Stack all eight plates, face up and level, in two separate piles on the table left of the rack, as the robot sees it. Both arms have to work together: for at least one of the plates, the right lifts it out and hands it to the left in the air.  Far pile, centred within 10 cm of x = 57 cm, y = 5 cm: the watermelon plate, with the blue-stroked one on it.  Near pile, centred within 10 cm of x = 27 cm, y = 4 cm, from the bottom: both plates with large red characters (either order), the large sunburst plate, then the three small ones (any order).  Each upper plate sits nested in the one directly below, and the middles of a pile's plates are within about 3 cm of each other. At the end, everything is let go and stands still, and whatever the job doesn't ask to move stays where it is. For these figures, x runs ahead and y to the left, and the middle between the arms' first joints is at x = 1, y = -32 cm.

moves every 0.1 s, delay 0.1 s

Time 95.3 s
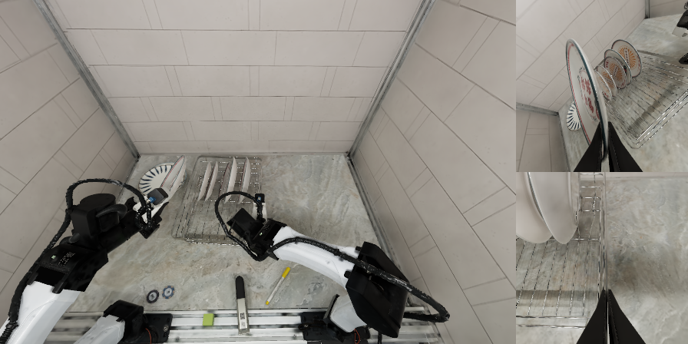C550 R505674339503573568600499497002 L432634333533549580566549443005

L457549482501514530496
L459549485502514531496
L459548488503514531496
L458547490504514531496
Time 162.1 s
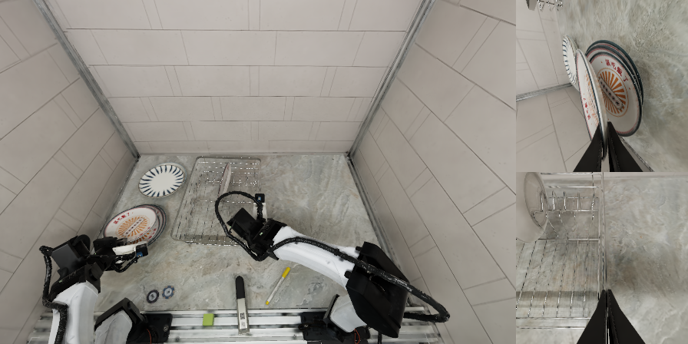C550 R505674339503573568600499497002 L387680322494565576507576435006

L495514507509500502495
L494506508508500503495
L495501506505500502495
L496499504503499501495
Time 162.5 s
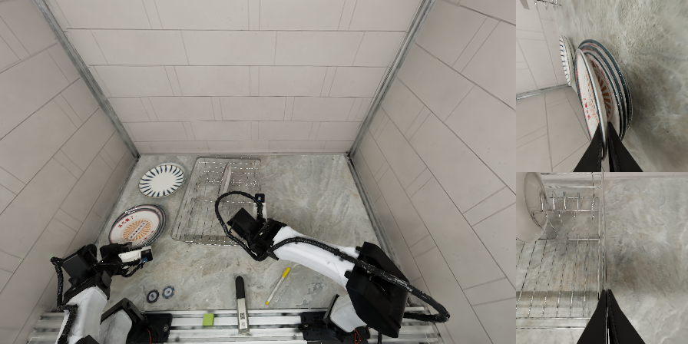C550 R505674339503573568600499497002 L387687323494560580506580440006

L497499501498499500514
L498499500495499499513
L498499500492499499511
L497499499489499499500
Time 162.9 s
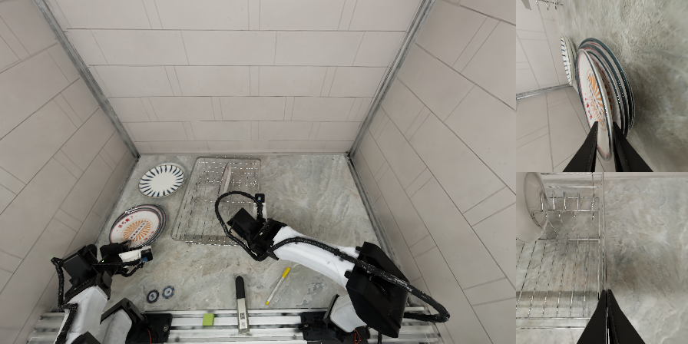C550 R505674339503573568600499497002 L386687323494559580506581441017

L497501495486497499500
L497503491485496499500
L498504486484494499500
L498504481483493498500
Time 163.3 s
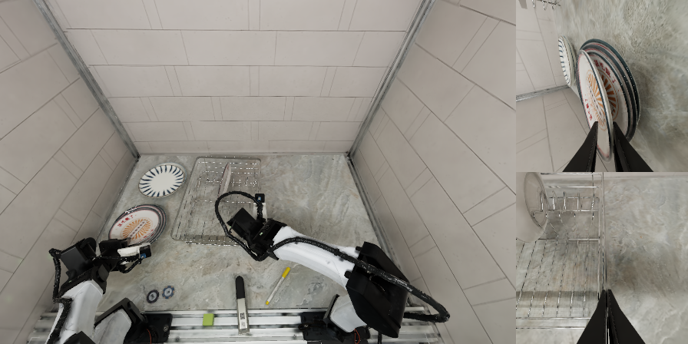C550 R505674339503573568600499497002 L386685324495565576507576436018

L499503473484492498500
L500503466484491498500
L502508462485490497500
L502513460485490497500
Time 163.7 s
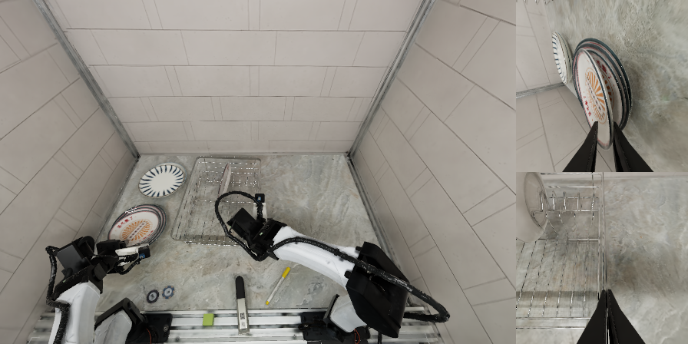C550 R505674339503573568600499497002 L387682320492569571509572431018

L502515468487492497500
L502515476488495497500
L503516481488497497500
L503517483488497496500
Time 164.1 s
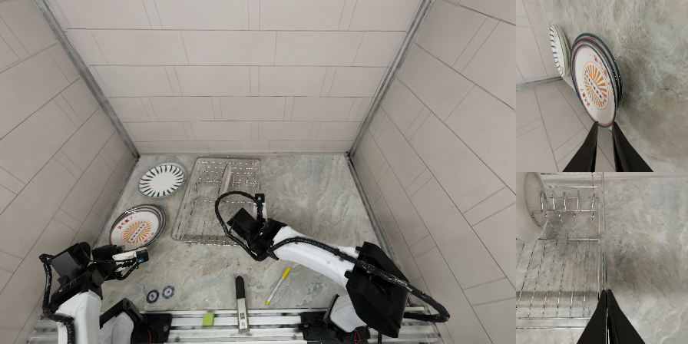C550 R505674339503573568600499497002 L386681316488570570513571431018

L503516484488498497500
L502515485489498497500
L502513487490498498500
L501508490493498498500
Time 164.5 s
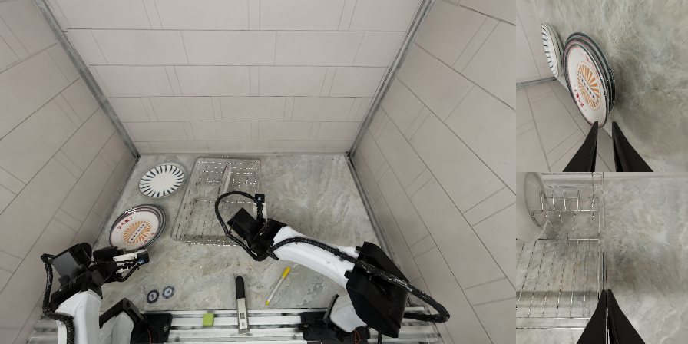C550 R505674339503573568600499497002 L387683314488573567514568428018

L501504493496499499500
L502502497
hold
hold
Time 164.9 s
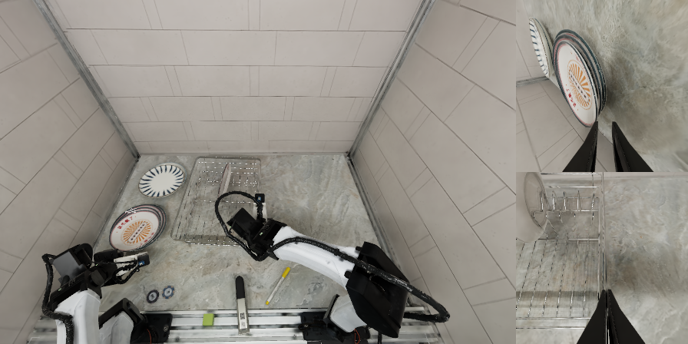C550 R505674339503573568600499497002 L387685311488578562516563424018

hold
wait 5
L502488499501499499509
L505476498501499497509
L525466510501494487505
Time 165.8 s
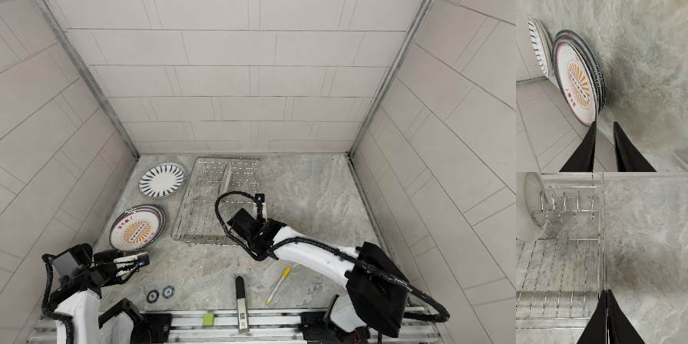C550 R505674339503573568600499497002 L387685311488578562516563424021

L544465523500490477500
L561468532499486467500
L559471532497477462500
L554471534495472460500
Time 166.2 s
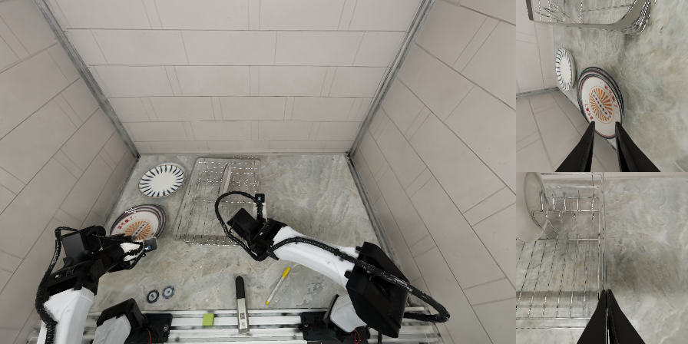C550 R505674339503573568600499497002 L403670320504576565526562426026

L553468537496470461500
L555469542498470462500
L558469547500471464500
L562475551501473467500
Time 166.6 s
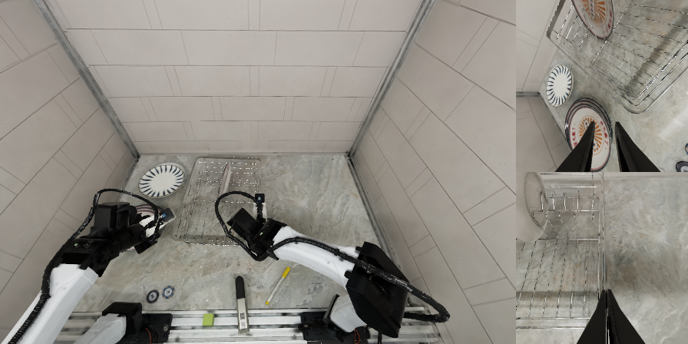C550 R505674339503573568600499497002 L421663329519577561554544428026

L564479554503475470500
L567482556505477473500
L568484557506478474500
L564487559507480476500
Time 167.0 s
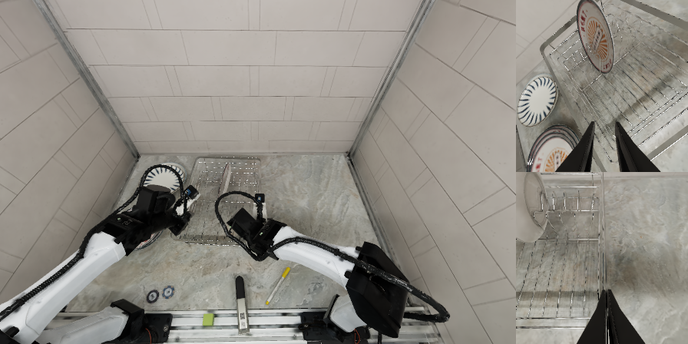C550 R505674339503573568600499497002 L447661343529574560576520438026

L560489560508482478500
L542494552508485483500
L528497544508489488500
L512493530508492492500
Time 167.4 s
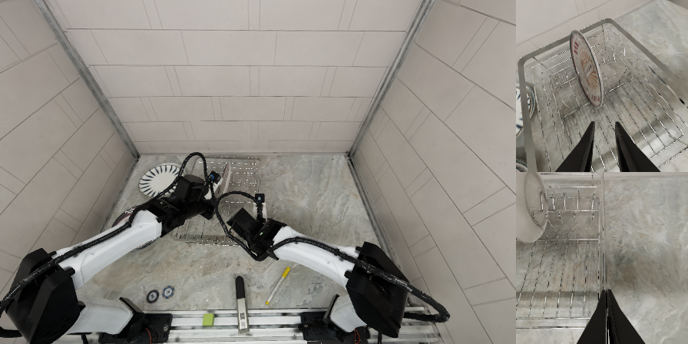C550 R505674339503573568600499497002 L465664357533569564585507448026

L506489521507495495500
L503486514507496496500
L502487512506497497500
L501491510505497498500
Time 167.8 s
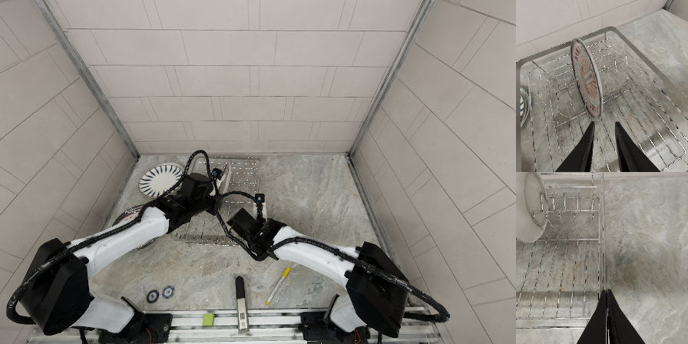C550 R505674339503573568600499497002 L467664361533567567587505451026

L500492509505497499500
L501493508504498499500
L501496506503499499500
L500498503
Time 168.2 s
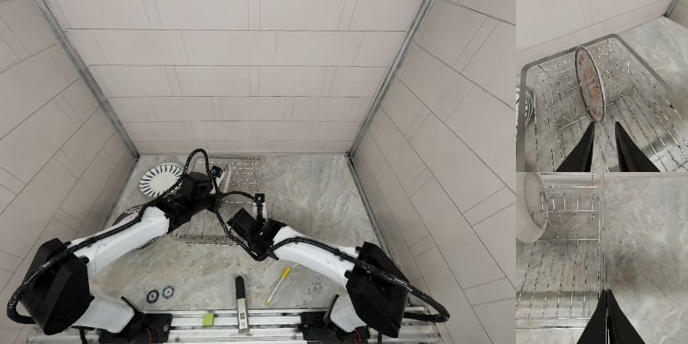C550 R505674339503573568600499497002 L467662363533564570588505453026

hold
hold
L500502498
L500502498
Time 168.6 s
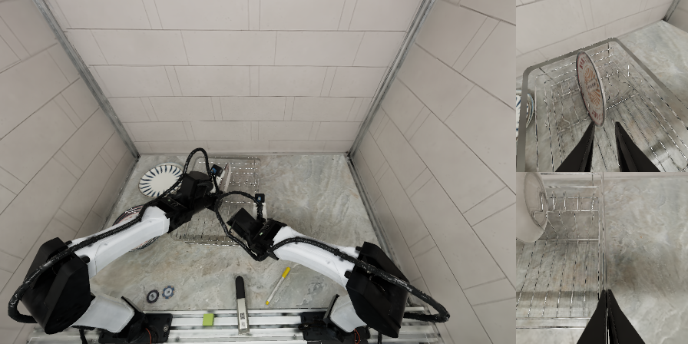C550 R505674339503573568600499497002 L468661364533562571588506454026

L499502499
L499502499
L500502499
L500502498
L500502498
L499502499
L501508505499499501500
L504514510499497500500
L507519517
L508518522
L509510524502498499500
L510502525504499498500
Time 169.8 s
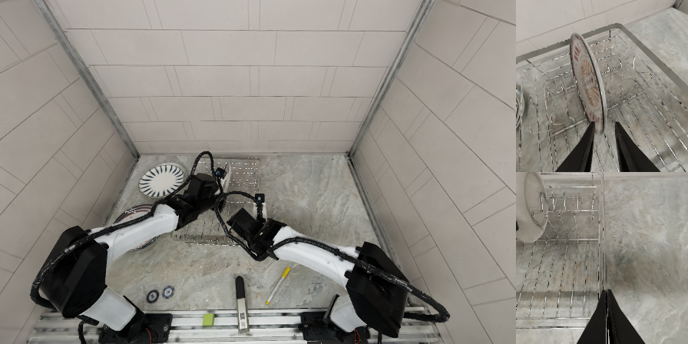C550 R505674339503573568600499497002 L469669366531566568589506455026

L507495519505499497500
L503493513504499498500
L501492509503499498500
L500493507
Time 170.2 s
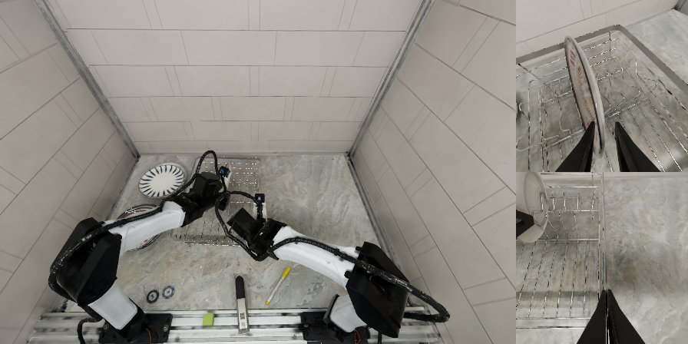C550 R505674339503573568600499497002 L471672370531565569589506455026

L500493507
L500493506
L500495505
L500498503
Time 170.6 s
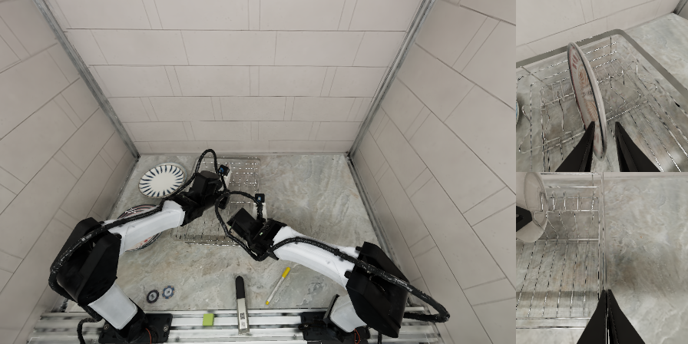C550 R505674339503573568600499497002 L472670372531564571589505455026

hold
hold
hold
hold
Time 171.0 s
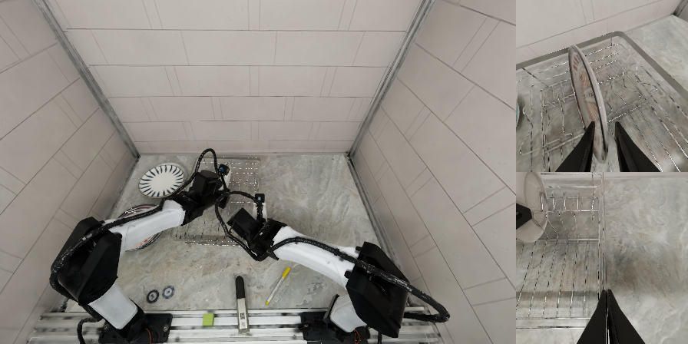C550 R505674339503573568600499497002 L472670372531563571589505456026

hold
L499499500500500500474
L498499500500500499474
L498498500500500498490
L499499499500501498494
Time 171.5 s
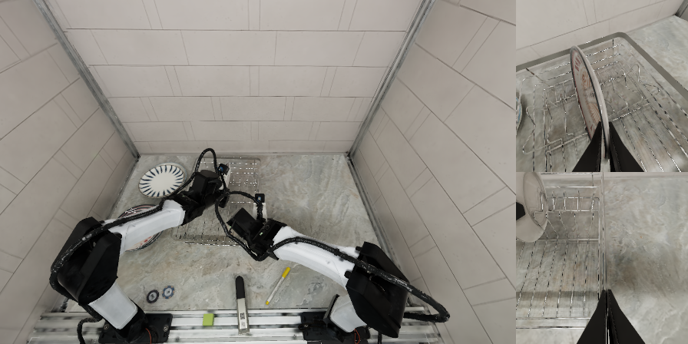C550 R505674339503573568600499497002 L471670373530563572590506457007

L497497499500501495494
L494495499500501491494
L493493499499501488494
L492492498500501487494
L497483497500501488494
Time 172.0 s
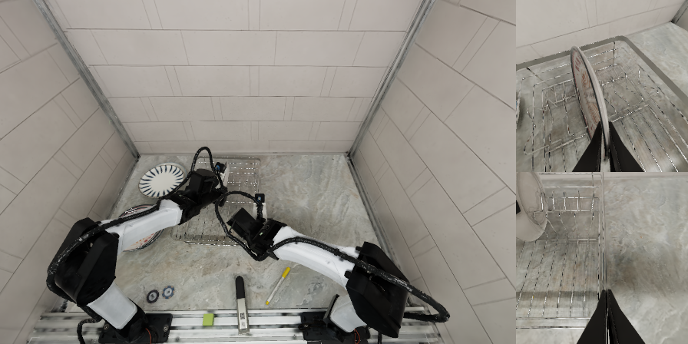C550 R505674339503573568600499497002 L469669373534562571590500457007

L502475495500501490494
L507462495501502492494
L512450495501502493494
L516434493504503494495
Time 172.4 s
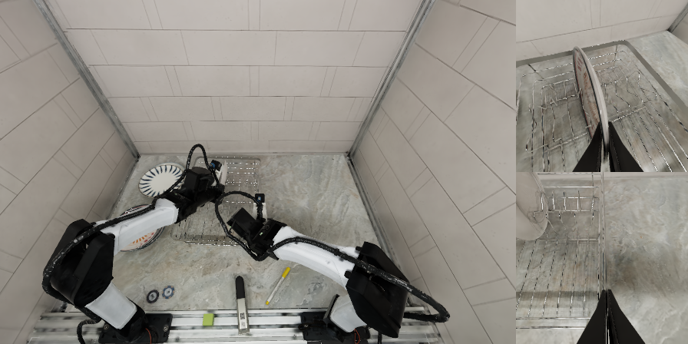C550 R505674339503573568600499497002 L468667374536561571591494459006

L519422491507503494495
L517412481514504495495
L516406471520506495495
L502409462523508500495
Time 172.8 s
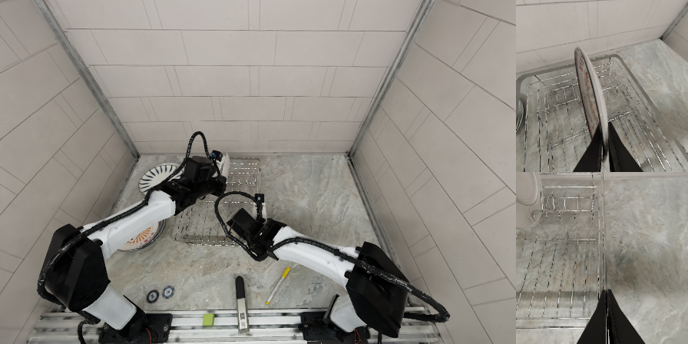C550 R505674339502573568600499498002 L472653372538561570591492458006

L486415460525508506495
L457446465521509518495
L435479470515509529495
L422509473508510537495
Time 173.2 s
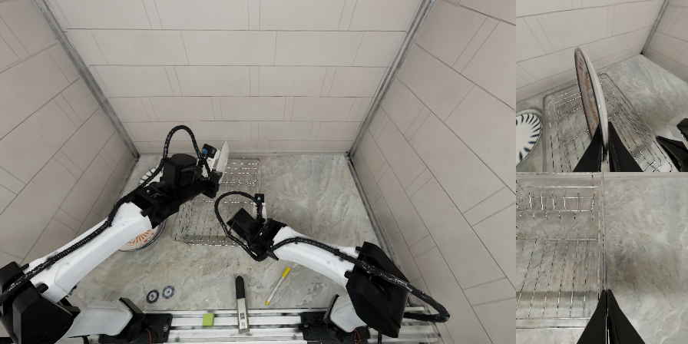C550 R505674339502573568600499498002 L468631361542548577586505450006

L420525472504511541495
L427531466502514541495
L433530461502517539495
L437529460503518536495
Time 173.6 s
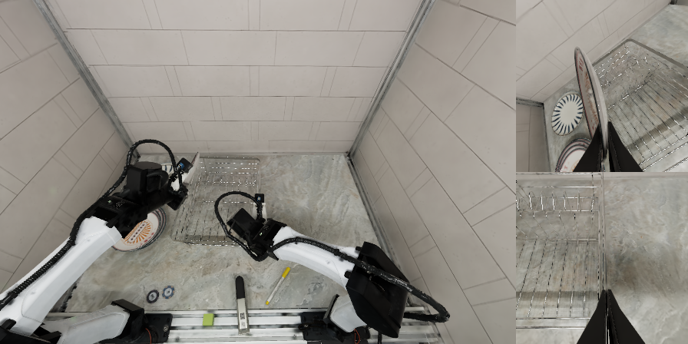C550 R505674339502573568600499498002 L440641354523562575577535448006

L439530460504518535495
L443534460504518534495
L446536461504519533495
L447536463504519533495
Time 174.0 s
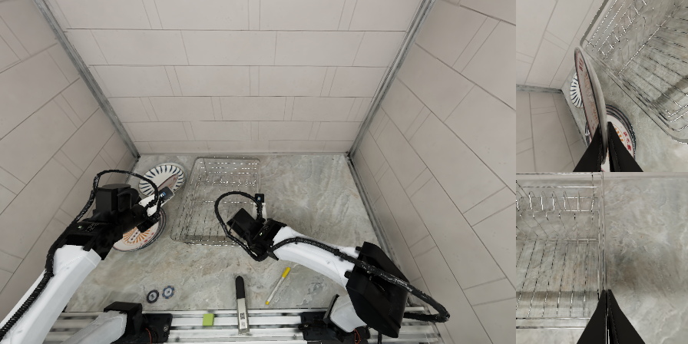C550 R505674339502573568600499498002 L416654341507569572558556440006

L447535466504519532495
L451533469504520532495
L455530474505521531495
L469519485507521526495
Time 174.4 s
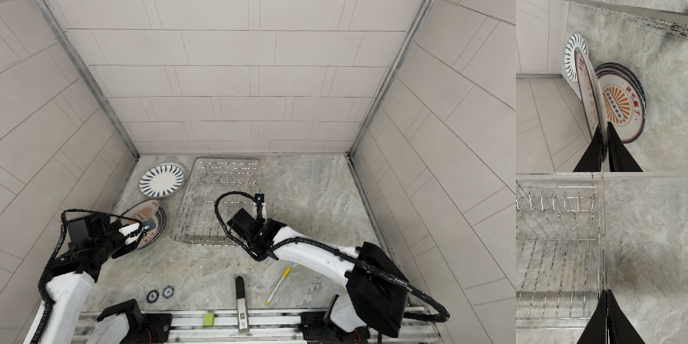C550 R505674339502573568600499498002 L394670327491573567537565434006

L480509494508521522495
L495496505510519515495
L504490511510517510495
L509488512510513506495
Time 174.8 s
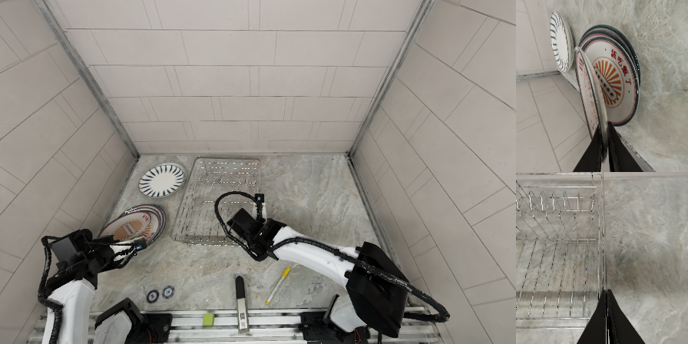C550 R505674339502573568600499498002 L384677321485573567519569430006

L509489510509510504495
L509491508508508502495
L509492508507507501495
L508494507506506500495
